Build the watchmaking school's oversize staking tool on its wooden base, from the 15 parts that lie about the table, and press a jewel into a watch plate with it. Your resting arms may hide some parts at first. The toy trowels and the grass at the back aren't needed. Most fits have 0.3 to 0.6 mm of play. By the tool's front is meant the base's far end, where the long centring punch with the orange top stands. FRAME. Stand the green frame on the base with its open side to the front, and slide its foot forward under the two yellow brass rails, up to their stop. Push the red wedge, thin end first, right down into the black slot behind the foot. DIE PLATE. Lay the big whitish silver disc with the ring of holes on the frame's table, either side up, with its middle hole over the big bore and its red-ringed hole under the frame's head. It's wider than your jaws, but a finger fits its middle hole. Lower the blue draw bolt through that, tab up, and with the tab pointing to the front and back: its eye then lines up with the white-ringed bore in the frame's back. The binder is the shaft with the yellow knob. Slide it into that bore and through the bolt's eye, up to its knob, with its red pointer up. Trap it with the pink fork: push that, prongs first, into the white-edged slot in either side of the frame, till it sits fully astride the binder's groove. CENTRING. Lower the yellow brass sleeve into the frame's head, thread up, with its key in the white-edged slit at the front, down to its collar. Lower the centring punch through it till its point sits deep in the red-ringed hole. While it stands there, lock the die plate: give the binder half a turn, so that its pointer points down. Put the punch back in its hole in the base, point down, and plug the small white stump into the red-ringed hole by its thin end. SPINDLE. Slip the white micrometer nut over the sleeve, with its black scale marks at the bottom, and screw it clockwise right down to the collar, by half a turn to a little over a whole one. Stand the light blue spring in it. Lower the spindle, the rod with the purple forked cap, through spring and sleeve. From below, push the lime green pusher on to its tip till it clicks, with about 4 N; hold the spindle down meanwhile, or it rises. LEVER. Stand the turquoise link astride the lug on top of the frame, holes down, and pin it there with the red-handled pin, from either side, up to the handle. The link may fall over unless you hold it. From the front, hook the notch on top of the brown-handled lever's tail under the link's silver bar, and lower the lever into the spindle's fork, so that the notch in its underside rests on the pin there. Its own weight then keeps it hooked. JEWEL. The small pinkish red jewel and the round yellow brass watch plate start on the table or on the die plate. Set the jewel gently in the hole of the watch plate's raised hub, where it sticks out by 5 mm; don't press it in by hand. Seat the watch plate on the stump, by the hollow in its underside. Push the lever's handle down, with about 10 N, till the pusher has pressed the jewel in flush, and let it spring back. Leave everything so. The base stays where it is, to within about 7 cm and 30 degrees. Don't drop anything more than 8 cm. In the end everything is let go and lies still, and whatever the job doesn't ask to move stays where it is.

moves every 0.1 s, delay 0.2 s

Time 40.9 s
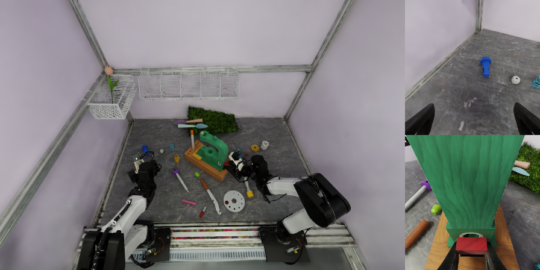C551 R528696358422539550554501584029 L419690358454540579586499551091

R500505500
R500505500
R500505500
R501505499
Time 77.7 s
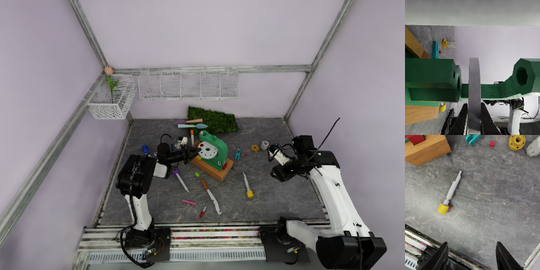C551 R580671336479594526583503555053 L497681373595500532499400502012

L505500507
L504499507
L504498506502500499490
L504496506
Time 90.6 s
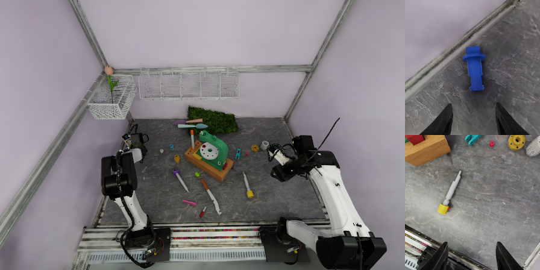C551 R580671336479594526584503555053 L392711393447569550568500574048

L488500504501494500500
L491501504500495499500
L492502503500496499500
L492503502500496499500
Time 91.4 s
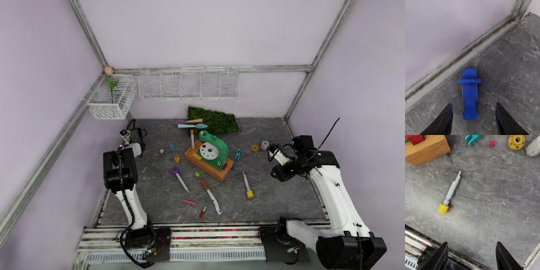C551 R580671336479594526584503555053 L388710400444567549565498576048

L494503494499497499500
L495503494499497499500
L495503494499497499500
L495503494499497499500
L495503495499497499500
L497502496
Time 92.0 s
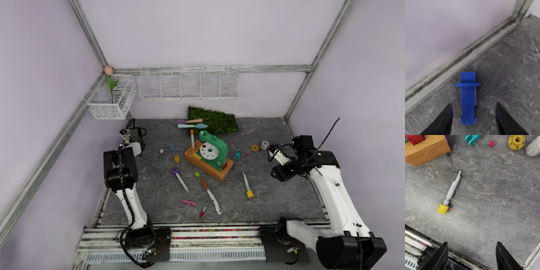C551 R580671336479594526584503555053 L387710399444567549564498577048

L499502498
hold
hold
hold
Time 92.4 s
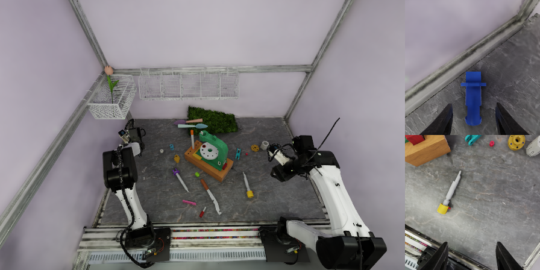C551 R580671336479594526584503555053 L387711398443568547562498578048

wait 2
L497504504
L493508506501501500500
L491512507
L491512507
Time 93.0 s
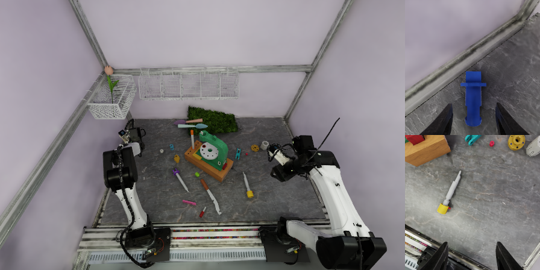C551 R580671336479594526584503555053 L386713399443568546562499579048

L494506509503502500500
L497503511503502501500
L498501511503503501500
L497502510503503501500
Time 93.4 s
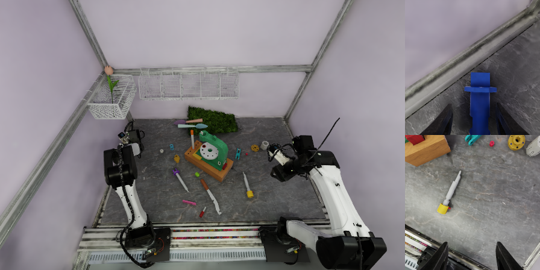C551 R580671336479594526584503555053 L383717399443569544561499580048

L497504508502503500500
L497504507
L497505507
L499502507501503500500
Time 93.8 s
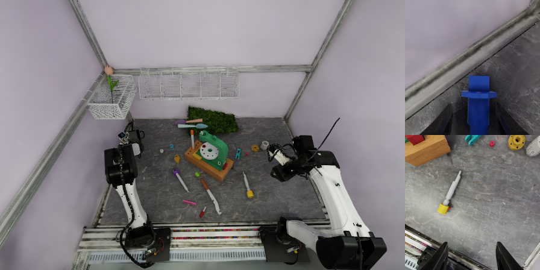C551 R580671336479594526584503555053 L382719400442568545560499580048

L500500507502503500500
L500497507502503500500
L501497506502503500500
L501497506502503500500
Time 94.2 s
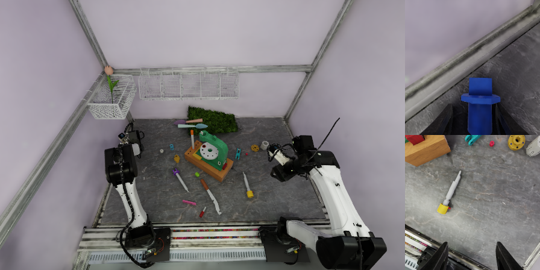C551 R580671336479594526584503555053 L382720400442569545560499580048

L501498505501503500500
L500498505
L500498503
L500499502
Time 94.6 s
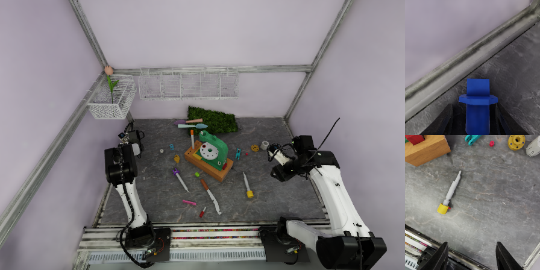C551 R580671336479594526584503555053 L382720401443568546562498579048

hold
hold
L500501499500500500494
L500501499500500500494
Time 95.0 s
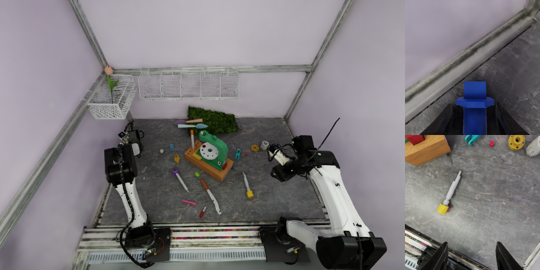C551 R580671336479594526584503555053 L382719402444568547563498578048

L500501499500500500488
L500501499500500500488
L500501499500499500488
L500502498500499500488
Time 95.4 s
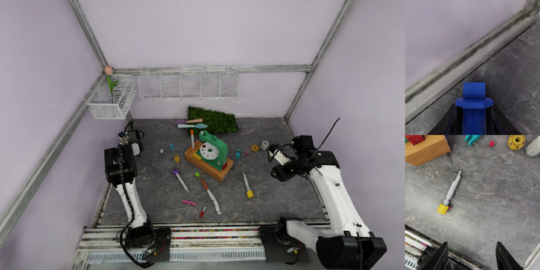C551 R580671336479594526584503555053 L382719402444568547563498578033

L501502498500500500488
L501502498499500500488
L501502498499499500488
L500502498499499500494
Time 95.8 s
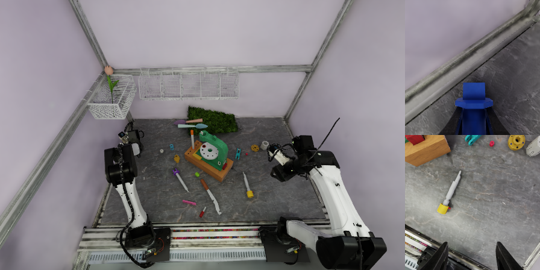C551 R580671336479594526584503555053 L382719402444567548563497578024

L500502498499500500494
L500502498499500500494
L500502498499500500504
L500502498
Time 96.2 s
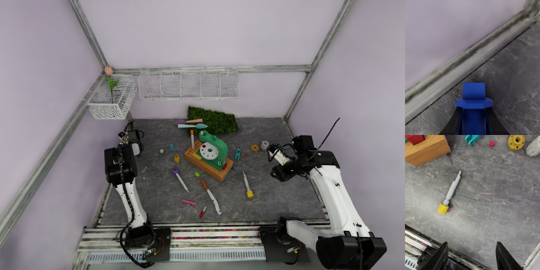C551 R580671336479594526584503555053 L382719402443567548563497578023

L500502498
L500502498
L501501498
L500502498
L500502498
L500501498
L501501498
L500501498
L500502498
L500502498
L501502498
L501496497
L502490496498500499500
L511480492499502500500
L520469488500505500500
L531468482501508500500
L536466482504510501500
L538467487507511501500
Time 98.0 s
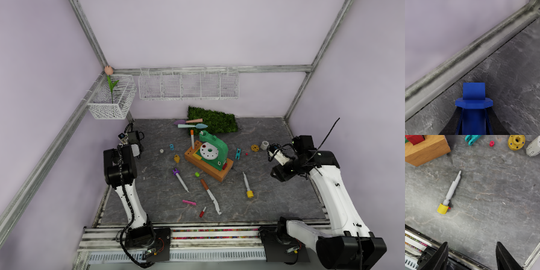C551 R580671336479594526584503555053 L385718395445570545564501577023

L537469490508512501500
L535469493509512501500
L537469493509513501500
L526470501510510501500
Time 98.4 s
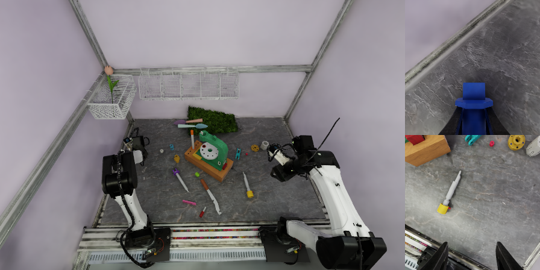C551 R580671336479594526584503555053 L397716385450572548571503570023

L528471502510511500500
L531473501510512500500
L537475495509514500500
L530474502509511500500
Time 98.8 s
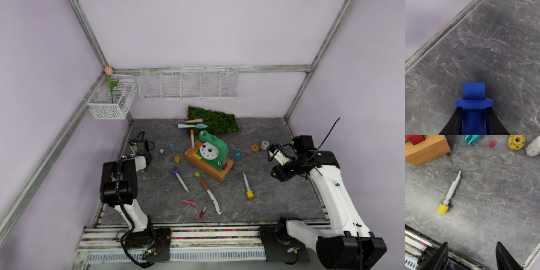C551 R580671336479594526584503555053 L407715378455572553578503562023

L527474506510511500500
L524477507510511500500
L525480504509512500500
L524479506509511500500
